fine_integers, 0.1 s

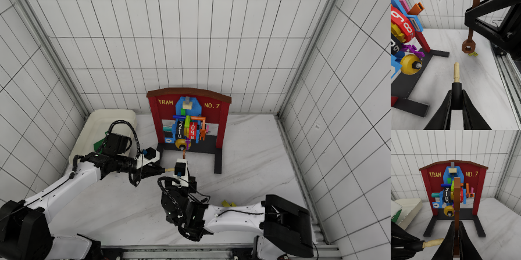R 251 -26 251, 99 -11 -1, -11 -99 -2, 6. L 267 76 180, 10 -85 -52, -99 -11 -1, 17. Camera -120 -62 880, 64 0 -76, 0 -100 0
25104,-2634,25149,21845,-1415,21636,556,26738,7624,18003,16974,-15383,9657,1710

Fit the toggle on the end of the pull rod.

25037,-1874,24785,21792,-1489,21524,0,25882,7390,19324,15636,-15847,9361,0
